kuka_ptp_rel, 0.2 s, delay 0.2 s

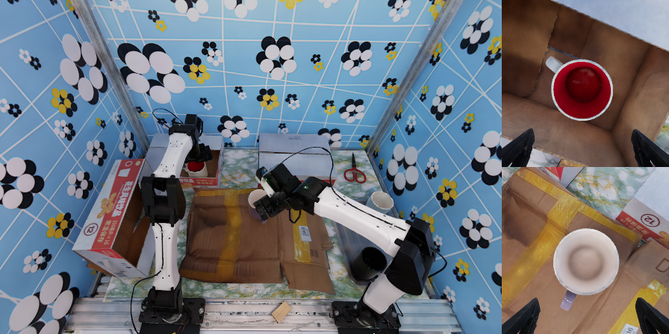R joints 49 96 85 -47 7 9, 299 2 196, 43 31 -85, 60 -80 2, 92. L joints -2 132 130 -70 -6 -22, 519 301 147, 30 10 -95, 35 -94 1, 92. Camera -124 62 886, 64 1 -76, 2 -100 1

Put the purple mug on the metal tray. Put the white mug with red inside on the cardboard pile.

R: PTP_REL {A1 -0.48, A2 2.88, A3 -1.01, A4 5.13, A5 -0.57, A6 -0.56}
R: GRIP(92.6)
L: PTP_REL {A1 0.77, A2 2.09, A3 -0.90, A4 4.13, A5 0.57, A6 0.85}
L: GRIP(92.6)
